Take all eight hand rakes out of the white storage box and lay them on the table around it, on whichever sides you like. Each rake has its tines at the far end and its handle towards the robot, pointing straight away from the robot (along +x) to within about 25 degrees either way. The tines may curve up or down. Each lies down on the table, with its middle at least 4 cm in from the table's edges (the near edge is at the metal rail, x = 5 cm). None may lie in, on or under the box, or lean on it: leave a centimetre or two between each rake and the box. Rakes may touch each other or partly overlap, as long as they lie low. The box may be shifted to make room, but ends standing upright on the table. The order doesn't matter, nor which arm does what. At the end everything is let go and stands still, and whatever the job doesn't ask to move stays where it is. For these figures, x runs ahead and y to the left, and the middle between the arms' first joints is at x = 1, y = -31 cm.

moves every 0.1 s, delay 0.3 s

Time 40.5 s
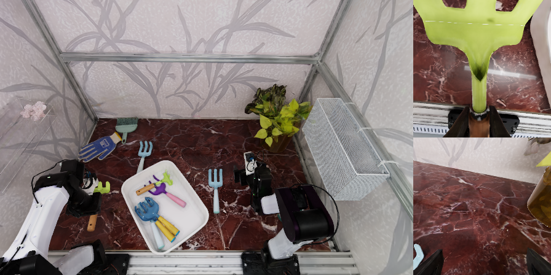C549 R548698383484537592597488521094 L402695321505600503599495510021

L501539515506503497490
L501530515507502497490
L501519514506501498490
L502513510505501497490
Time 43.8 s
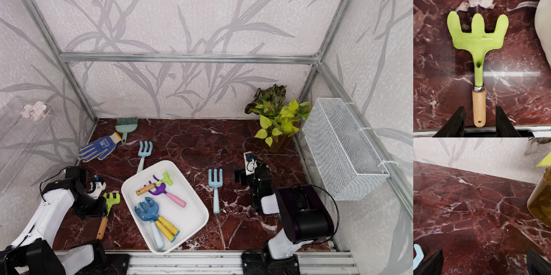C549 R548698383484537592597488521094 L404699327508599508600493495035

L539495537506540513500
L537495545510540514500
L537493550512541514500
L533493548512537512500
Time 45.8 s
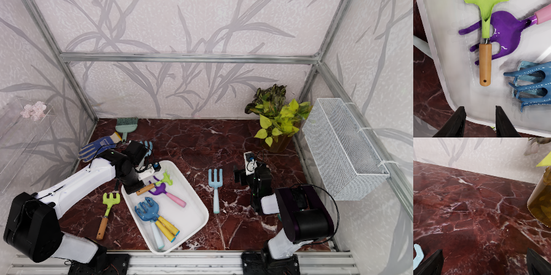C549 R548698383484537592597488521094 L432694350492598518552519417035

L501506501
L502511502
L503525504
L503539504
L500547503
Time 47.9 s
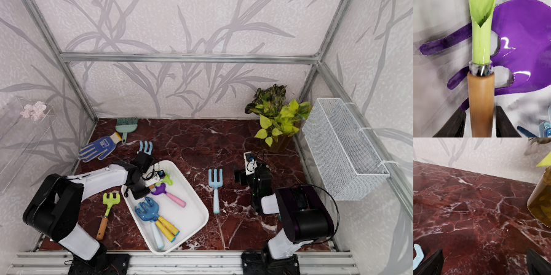C549 R548698383484537592597488521094 L433716355492598519552520417035

L500500499500500500464
L500500498500500500478
L501500498500500500478
L501496498500500500478
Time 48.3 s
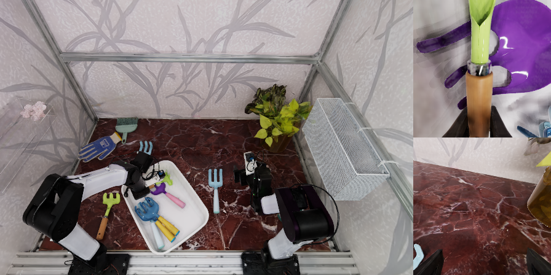C549 R548698383484537592597488521094 L433716355492598518552520417022

L501491498
L500476498
L500461497
L499444492
L499434489
L494440477
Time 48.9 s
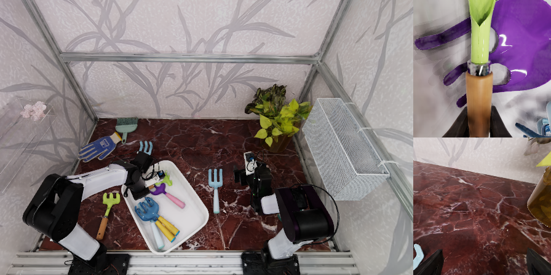C549 R548698383484537592597488521094 L433713353491598516552518416022

L491451467
L492471471
L496483481
L500491492
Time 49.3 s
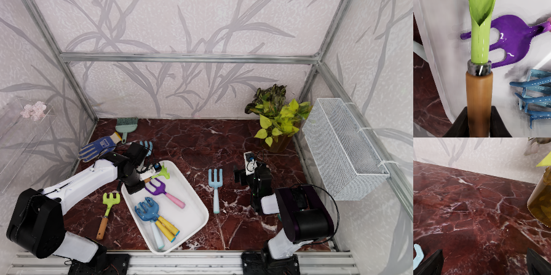C549 R548698383484537592597488521094 L431696351493598520552521417022

L502492498
L503491500
L503491501
L503491502
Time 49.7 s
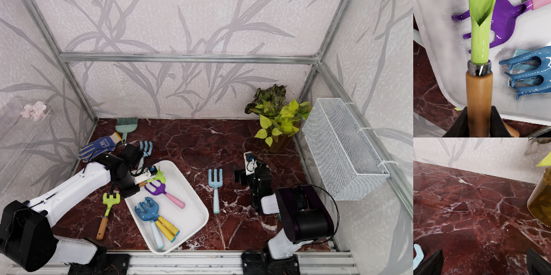C549 R548698383484537592597488521094 L430693345492598516552518416022

L502493502
L501495501
L500498500
hold
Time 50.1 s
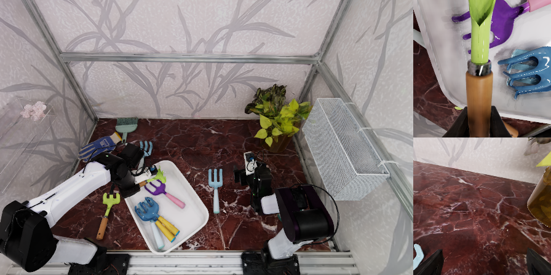C549 R548698383484537592597488521094 L430692346492598517552519417022

hold
hold
L497500504500497499490
L494500507499493499490
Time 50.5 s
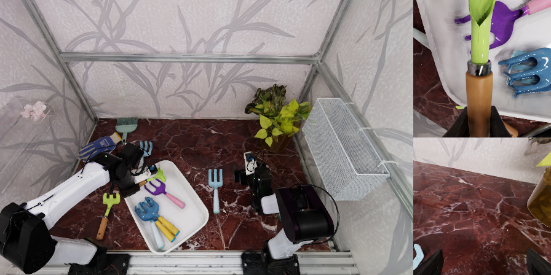C549 R548698383484537592597488521094 L430691346492598518552519417022

L486500518499482497490
L478502528497472496490
L471505536496463495490
L468507538495459495490
L468507538495456495490
L468506537496454495490
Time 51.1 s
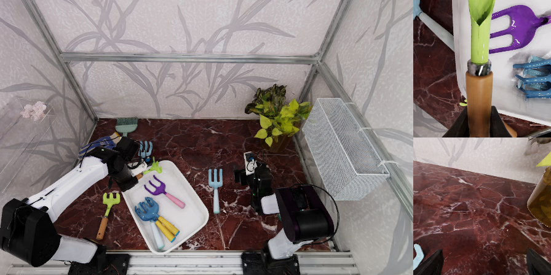C549 R548698383484537592597488521094 L424690354490598517570519432022

L470516534496456495490
L471526530496458496490
L477544521495466497490
L483556515496474497490
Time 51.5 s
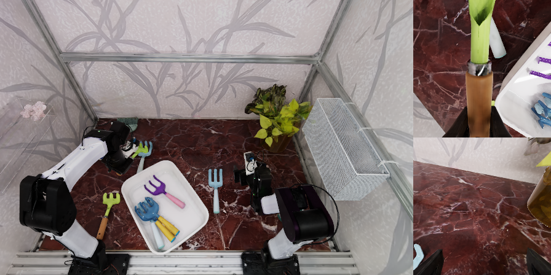C549 R548698383484537592597488521094 L414690369488599512594515469022

L491558509498484498490
L495556506500490498490
L497547504500495499490
L498538504501497499490
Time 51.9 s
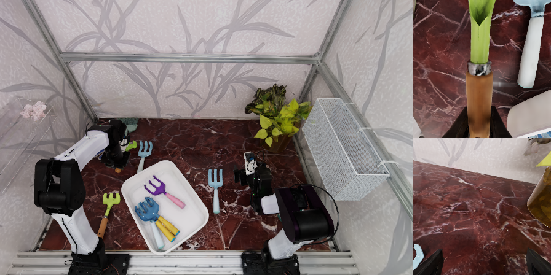C549 R548698383484537592597488521094 L408702375487599504599513497022

L498527504
L497521501
L497517499
L497517496497499499490
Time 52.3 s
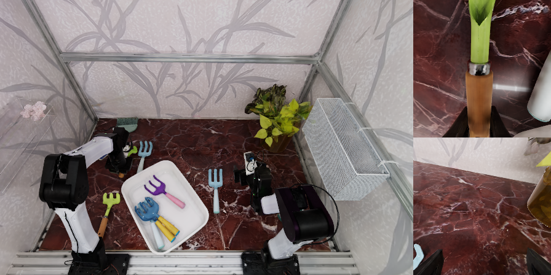C549 R548698383484537592597488521094 L408712376488599505599512500022

L497517494496499499490
L497517493496499499490
L497516493496499499490
L497516493496499499490
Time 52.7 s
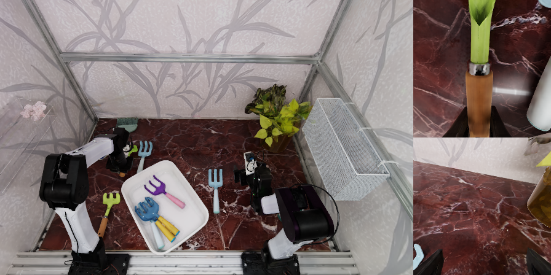C549 R548698383484537592597488521094 L408712377488599507599512501022

L497514494496499499490
L499508497
L500502499
hold
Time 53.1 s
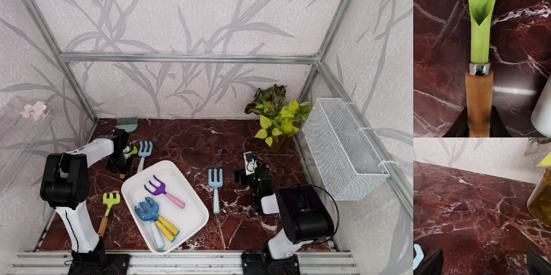C549 R548698383484537592597488521094 L408715375488599504599512501022

hold
hold
L500499500500500500514
L500499500500500500514
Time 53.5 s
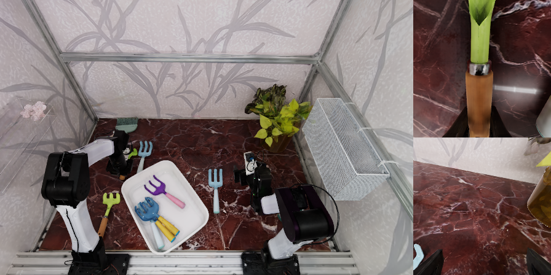C549 R548698383484537592597488521094 L408716375489599504599511502022

L500499500500500500513
hold
hold
hold
hold
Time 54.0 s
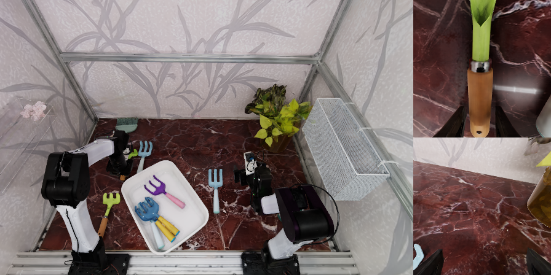C549 R548698383484537592597488521094 L408716375489599504599511502035

hold
L500492500
L500486500
L500466499
L500446501
L501436500
L502434497
L514454486500494500500
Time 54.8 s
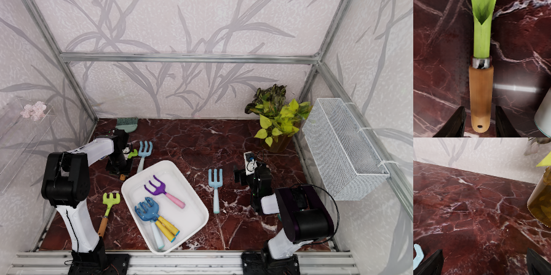C549 R548698383484537592597488521094 L408711375489599502599511501035

L526473477498489499500
L545488468499480498500
L558493465501474497500
L565496462503467497500
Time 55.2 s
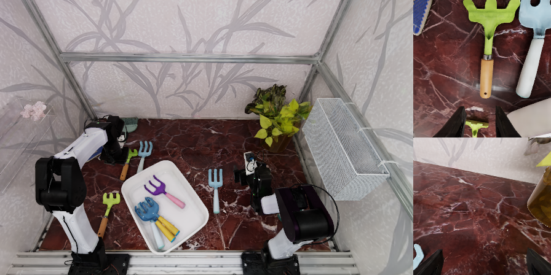C549 R548698383484537592597488521094 L410695376489599506599511506035

L565495463504463496500
L564496464505460496500
L563496464505458496500
L563496464504458496500
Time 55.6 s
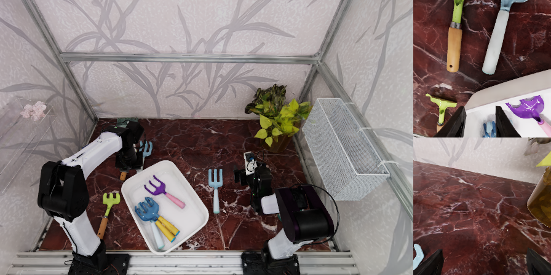C549 R548698383484537592597488521094 L431695367490599506596508527035

L562496464504458496500
L554496469503461496500
L548498475502464497500
L530501482501472499500
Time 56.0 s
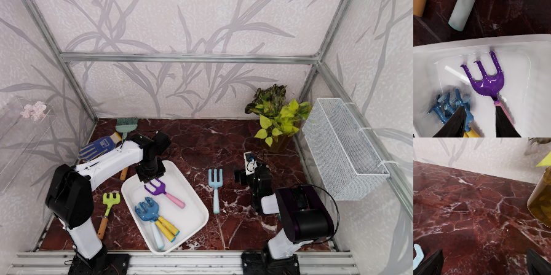C549 R548698383484537592597488521094 L454694356492599508582502557035

L517501487500479500500
L505500492499486501500
L501499496499492502500
L500500497498496502500
